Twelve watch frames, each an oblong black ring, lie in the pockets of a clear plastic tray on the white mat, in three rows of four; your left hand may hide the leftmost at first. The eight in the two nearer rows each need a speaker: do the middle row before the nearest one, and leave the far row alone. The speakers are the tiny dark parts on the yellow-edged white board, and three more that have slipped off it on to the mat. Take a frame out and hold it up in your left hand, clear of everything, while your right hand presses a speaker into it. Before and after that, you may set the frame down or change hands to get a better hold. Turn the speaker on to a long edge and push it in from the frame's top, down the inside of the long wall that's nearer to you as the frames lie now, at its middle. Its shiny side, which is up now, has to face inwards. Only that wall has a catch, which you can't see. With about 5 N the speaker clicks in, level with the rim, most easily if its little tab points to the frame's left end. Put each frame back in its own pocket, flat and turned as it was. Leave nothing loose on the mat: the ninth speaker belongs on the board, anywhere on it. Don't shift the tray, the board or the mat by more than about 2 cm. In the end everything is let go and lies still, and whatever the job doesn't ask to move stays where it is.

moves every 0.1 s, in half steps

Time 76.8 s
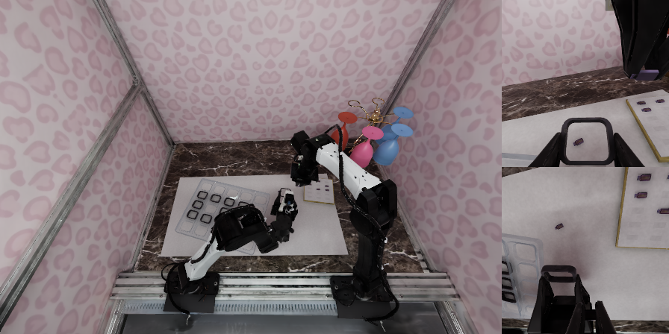C553 R540686367488599503598512486012 L530698365518503598597512481048

R432518508492502500490 L501488506
R444522506492504500490 L501490506
R460520504492504500490 L503494504
R473528496494502499490 L504498501
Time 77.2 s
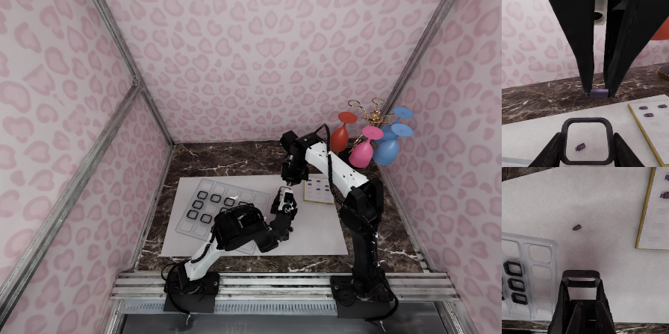C553 R533687368488599502598512486012 L529696366518501598598512482048

R480534492494502499490 L504502499
R481540490494502499490 L504504499
R481538490 L502504500
R480530494 L502504500
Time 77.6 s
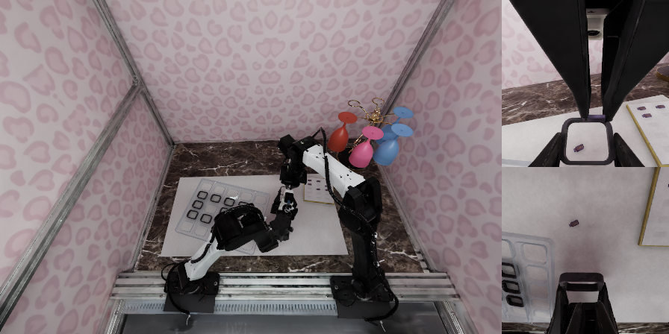C553 R532691366490599499598510484012 L530696366519501598598511481048

R483524495
R483522495
R485522495
R485514497
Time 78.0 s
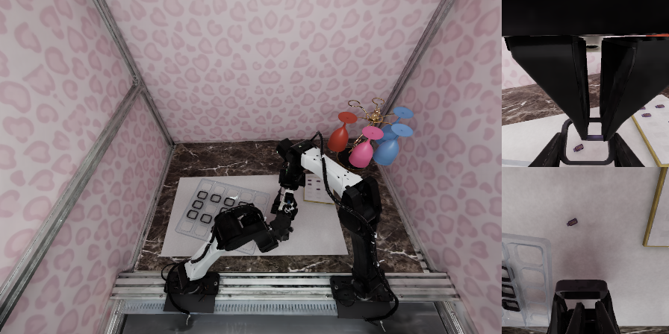C553 R531695365490599498598509484012 L530696366519501598598511481048

R485506499
R486500501
R488498501
R487498499
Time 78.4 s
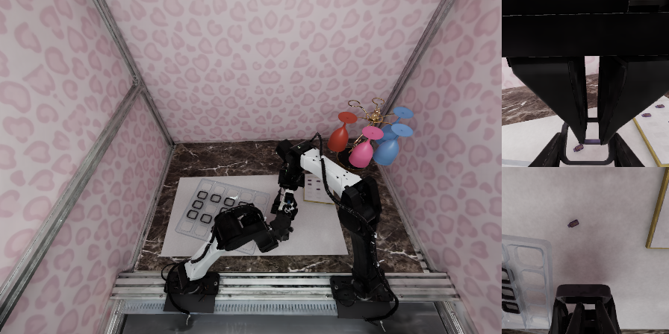C553 R531696365490599499598510484012 L530696366519501598598511481048

R491496498
R493496497
R498498498
hold
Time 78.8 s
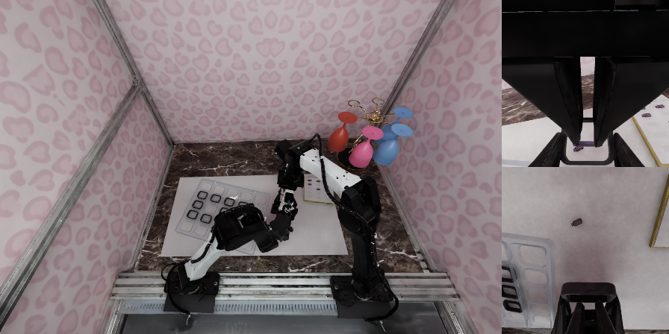C553 R530695365489599499598511484012 L530696366519501598598511481048

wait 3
R500506500
R500512500498500498490
R500516500
R500518500495500497490
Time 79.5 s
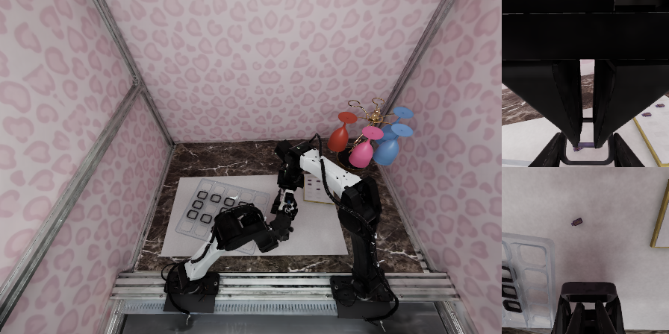C553 R530696365489599499598511484012 L530697366519501598597512481048

R502522500495500497490
R502524500493500495490
R502528500493500495490
R502532500491500496490
R502536498491500494490
R502540498491500494490
R504542497491500494490
R504544497488500492490
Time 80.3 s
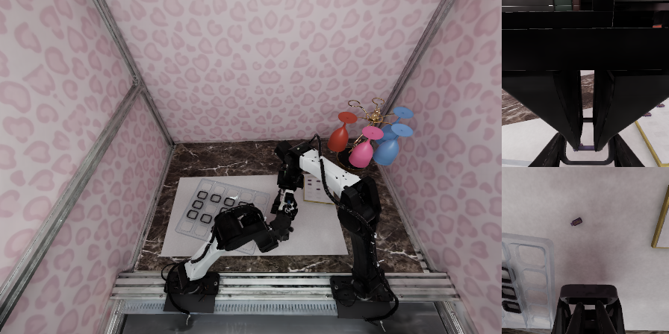C553 R530697365489599498598511484012 L530697366519501598597512481048

R503544504491500494490
R502542510493500495490
R501536516498500498490
R502532518
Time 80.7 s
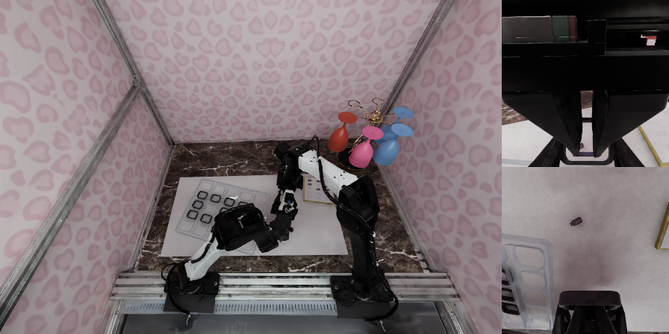C553 R529698365489599497598511484012 L530697366519501598597512481048

R504534518
R501538516
R503538516
R503538516
R503538516
R503536516
R503536516
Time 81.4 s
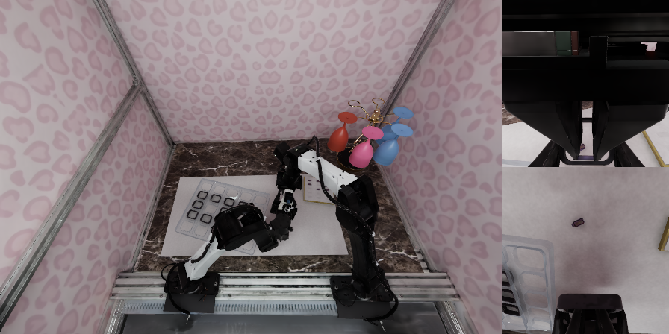C553 R529700365488599496598511484012 L529697367518502598597513482048

R503530514
R504518511 L502492498
R506508509 L502486500503500493490
R506504509 L502484500503500493490
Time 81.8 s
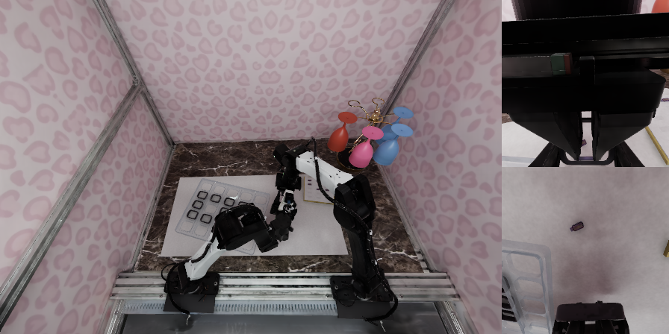C553 R528703366489599495598510484012 L529699367518503598597515482048

R506502507 L502484500503500493490
R506502507 L502484498503500493490
R506502507 L502484500503500493490
R506502507 L502486500503500493490
R506502507 L502486500503500493490
R506502507 L502486500503500493490
R504502507 L502486500503500493490
R504502507 L500486500503500493490
R504502507 L502486500
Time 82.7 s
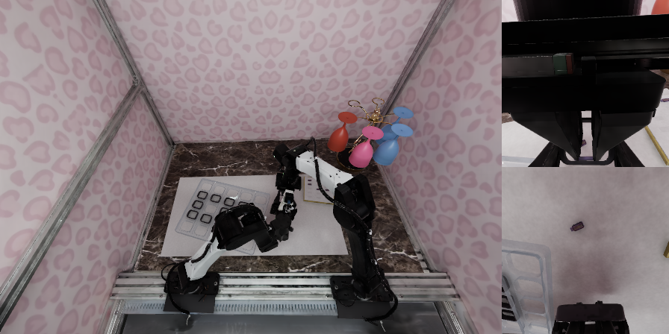C553 R528703366489599494598510485012 L529699367518503598597514482048

R503502505 L502486498
R503502505 L502488500
R503504505 L502488500
R503502505 L502488500
R503504505 L502488500
R505504505 L502490500
R503504505 L502490500
R503504505 L502490500
R503504505 L502490500
R505504505 L500492500
R503504505 L500492500
R503506505 L502492500
R503504505 L500494500
R503506505 L500494500
R503506505 L500494500
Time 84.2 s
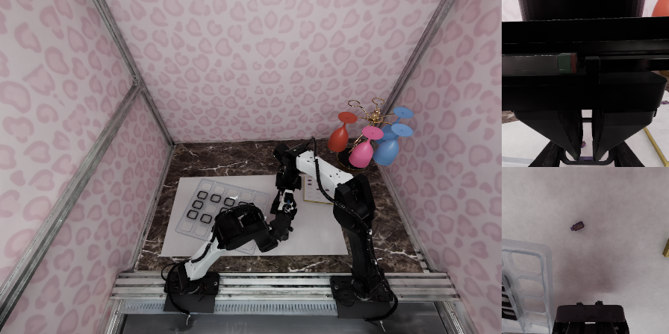C553 R528702366489599494598510485012 L529698367518502598598513482047

R503506505 L500494500
R505506505 L500494500
R503506505 L500496500
R503508505 L500496500
R503506505 L500496500
R503506505 L500496500
R503508505 L500496500
R504498497502500498514
R504488489499500496510
R504488489501500496507
R504490489
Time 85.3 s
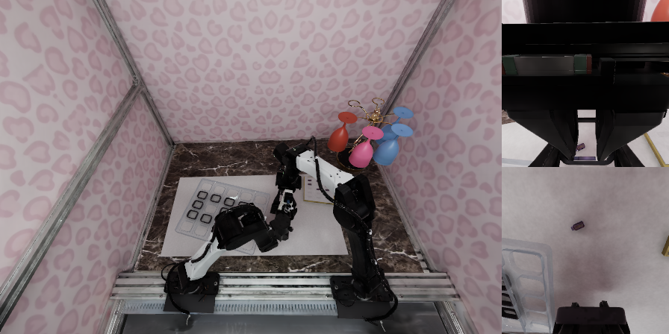C553 R528702366489599494598510484020 L529697367518501598598512482047

R504492489
R504492489
R504492489
R503482487502500498500
R503472487504500499500
R503452487508500500500
R503436487513500503500
R503442487511500504500 L500508500
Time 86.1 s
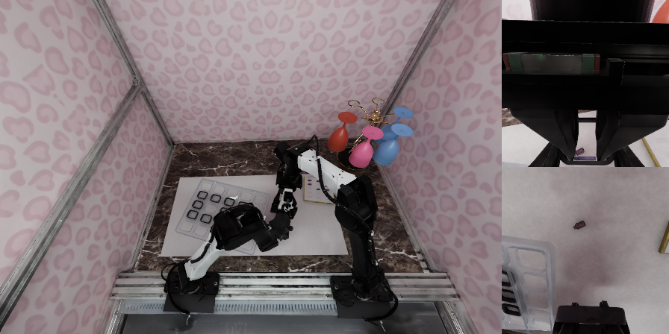C553 R528698366488599497598512485020 L529694367518499598598508482047

R501454487509500502500 L500518498497500507490
R501470485 L500532498495500513490
R501476485 L498538498493500516490
R501476485 L498538498493500514490
R501476485 L500536498493500514490
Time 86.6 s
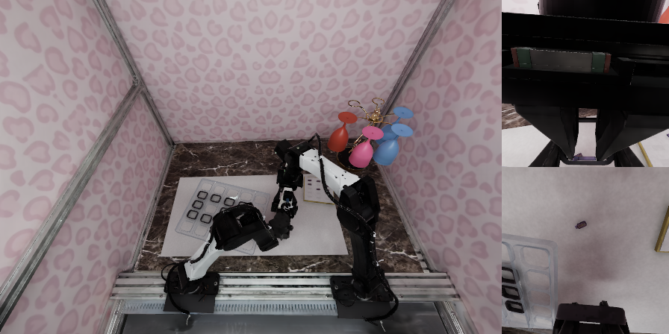C553 R529696366487599499598512485020 L530692367518497598598506482047

R499476486 L498536498493500514490
R498476488 L496534501493500514490
R494480489 L496532501495500513490
R491488488 L495530503494500511490
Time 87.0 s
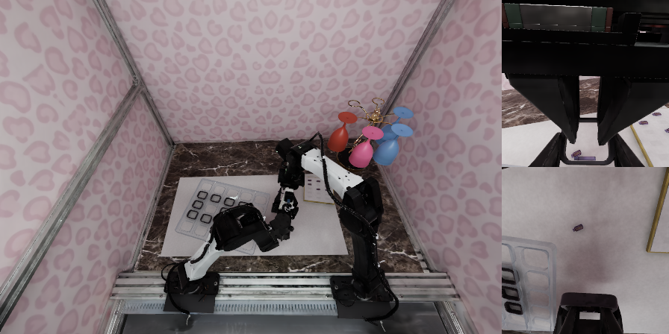C553 R530694367489599503598512485020 L530693366519499598598508481047

R493496485495500503500 L493526504496498509490
R493502485493500504500 L493524504496498509490
R493502485493500504500 L493520504497498507490
R495502487492498502500 L494514501
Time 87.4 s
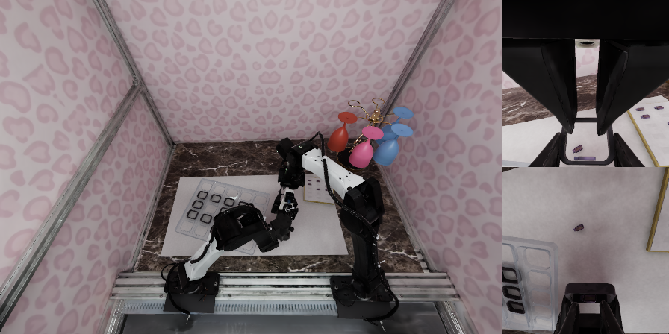C553 R530693367488599503598512484020 L530696366519501598598512481047

R496502489494498501500 L496508501
R496502491
R495502495
hold
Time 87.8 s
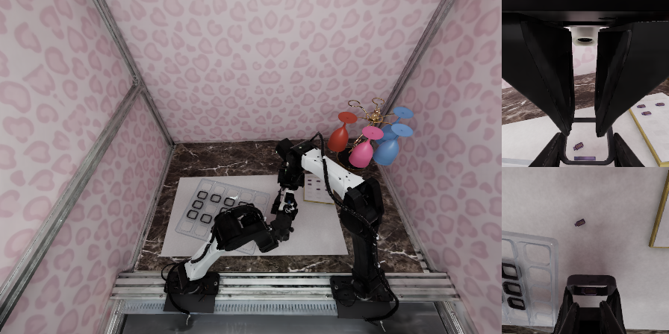C553 R529693365487599501598513485020 L530697366519502598597512481047

hold
hold
hold
hold
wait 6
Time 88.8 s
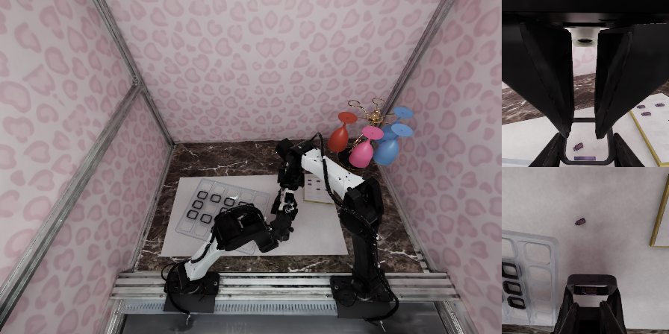C553 R529693365487599501598513485020 L530697366519501598598512481047

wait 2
R510490508500500500509 L500506500
R517478513500500500509 L500512500
R544482507500500500507 L500520500
R571496495 L500522502
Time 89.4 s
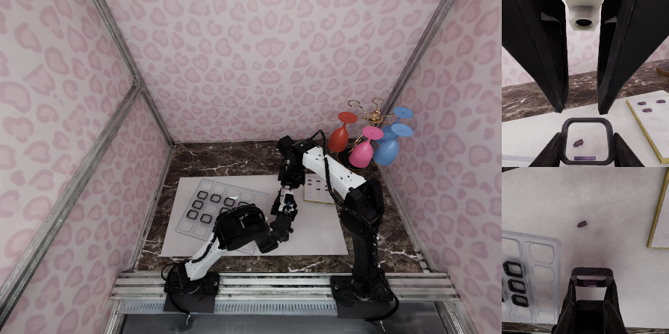C553 R531691366487599501598513485026 L530699366519502598597513481047

R594510482 L502522502
R597504478 L502520502
R588494483517492503500 L502512491491502496490
R583496487529486502500 L502504481480502494490
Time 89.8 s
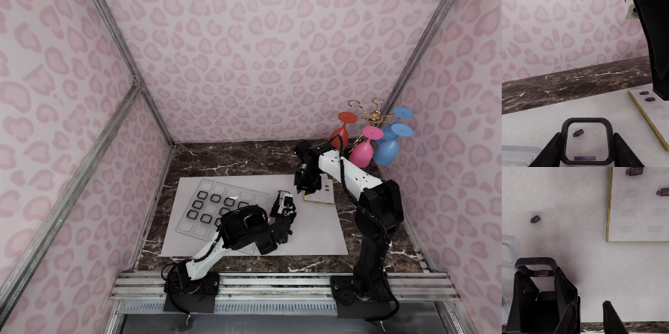C553 R547694360489599498598510483026 L529705365519505598597514481047

R578498492541480500500 L500502461466502495490
R574500503550476496500 L499496445458502493490
R568498514556476492500 L500498433452502494490
R563498519560476492500 L493516428446500497490
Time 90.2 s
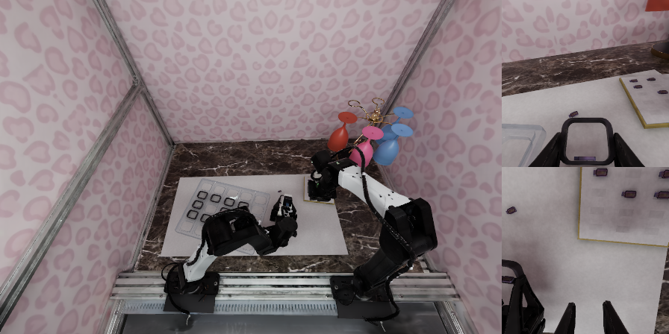C553 R559696355490598514599511494026 L529703358521521595597506477047

R556496525559476490500 L483540428447500503490
R548494527557478490500 L478550433452500506490
R533490532547482492500 L481542447462498506490
R525488533543484493500 L484536461477498505507
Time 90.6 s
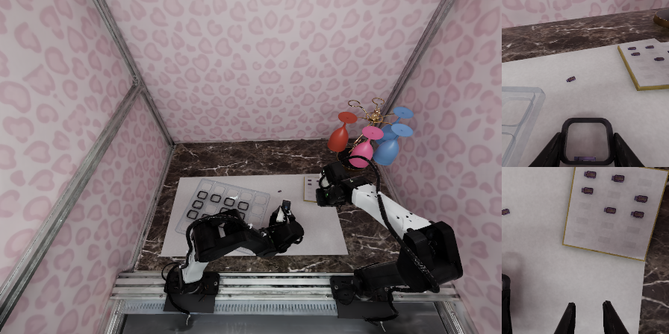C553 R565697354490594533599508506026 L527710350520541589597504476047

R521488530539486492500 L490526473486498501500
R519490525535490493500 L498516480493498497500
R519486523531492493500 L498516482
R517486523528494496500 L497518484
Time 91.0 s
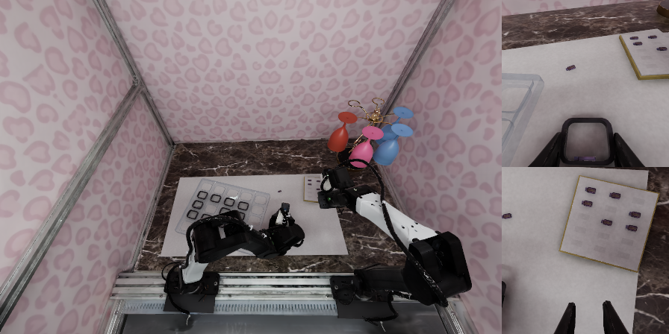C553 R567698355490590543599505513027 L527712348520544587597502477048

R517486521528494496500 L495522487
R516488517527494494500 L496522491
R516488517529492494500 L498520492
R514488518527494494500 L499516494
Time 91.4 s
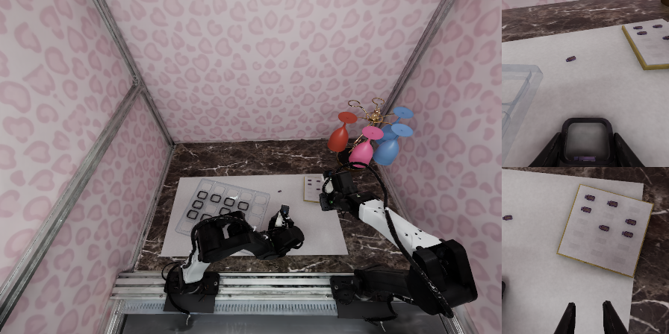C553 R568698355489586550599503517027 L526716347519545587597503477048

R512486518524496497500 L499508494
R510486518518498498500 L501502494
R510486518516500499500 L501498496
R510488516512502499500 L501498496
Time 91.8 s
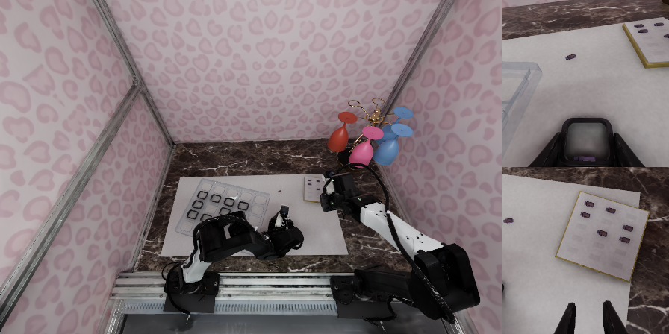C553 R569697356489584554598501519027 L526717347519545587597503477048

R507490513512502498500 L501498494
R506492511510502498500 L501498494
R506494507506500499500 L501498494
R503496504 L499500496
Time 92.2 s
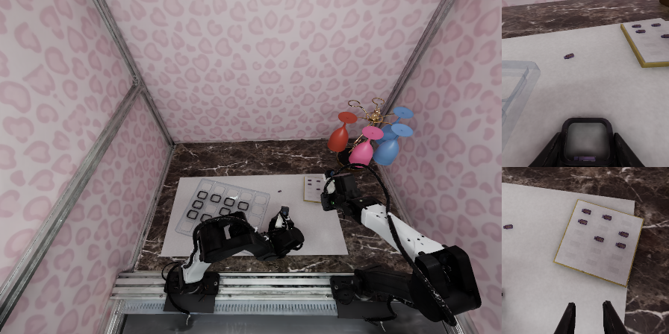C553 R570696358490581557598500518027 L526717346520545587597501477048

hold
L496500501
L496500501
L496498501
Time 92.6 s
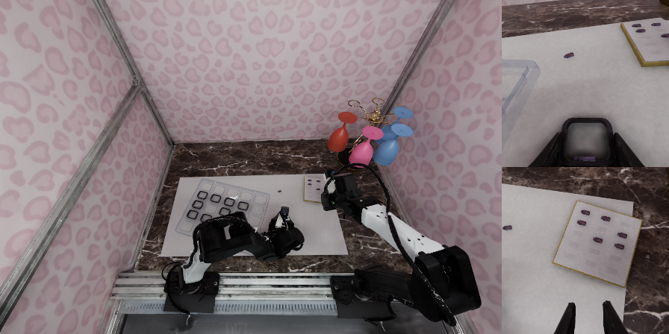C553 R570696358490581558598500518027 L526717346520545587597501477048

L496498501
hold
hold
hold
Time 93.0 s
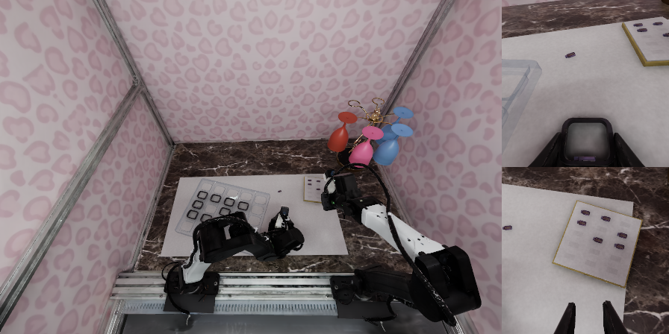C553 R570696358490581558598500518027 L526717346519545587597502477048

hold
L500498500500500500514
L500498500500500500510
L500498500500500500505
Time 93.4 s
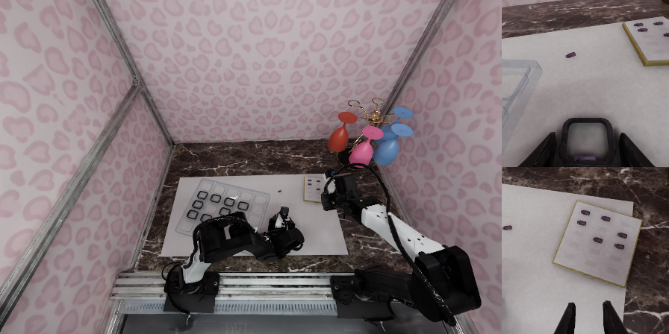C553 R570696358490581558598500518027 L526717346519545587597502477059

hold
hold
hold
hold
L502488502502500498510
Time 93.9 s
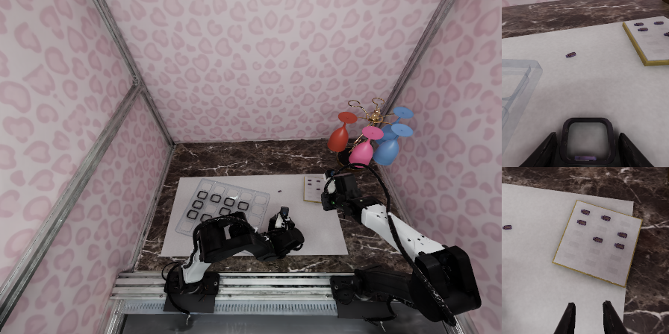C553 R570696358490581557598500518027 L526717346519545587597503477060

L502478502502500498510
L502474502496512503514
L504472501495522507509
L506476499491536514505
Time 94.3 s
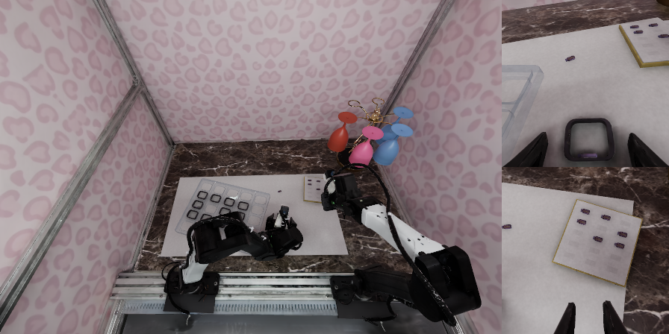C553 R570696357490581557598500518027 L525714345522547586596504473075

L510484500488546519500
L514488499484552522500
L518488496485556524500
L521490492483560524500
